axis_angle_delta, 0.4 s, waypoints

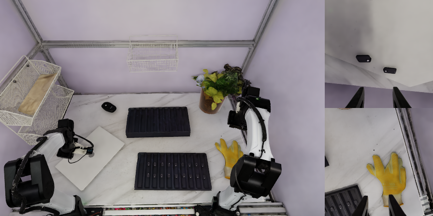R 331 -410 212, 28 -9 -96, -30 -95 0, 27. L 283 419 58, 12 36 -93, -99 8 -10, 34. Camera -121 -55 905, 63 -2 -77, -2 -100 0

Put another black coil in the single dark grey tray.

right position: 0.0 0.0 0.0; gripper: 2.7
left position: -1.1 0.0 -2.8; rotation: -0.20 0.98 -0.05 5.9; gripper: 3.4
